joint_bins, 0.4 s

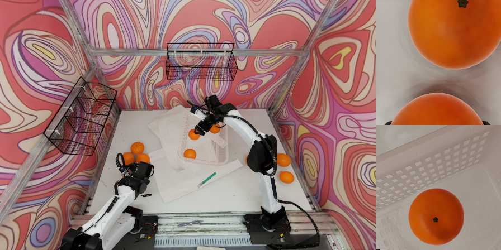R joints 28 130 125 -58 -17 -26, 462 -10 155, 26 46 -85, 84 -53 -3, 90. L joints -17 52 23 -45 -27 -60, 175 332 43, 35 37 -86, 74 -67 2, 64. Camera -119 65 881, 63 -1 -77, -1 -100 0

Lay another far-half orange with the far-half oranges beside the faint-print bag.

134 141 119 161 130 136 247 127 128 128 127 128 127 213
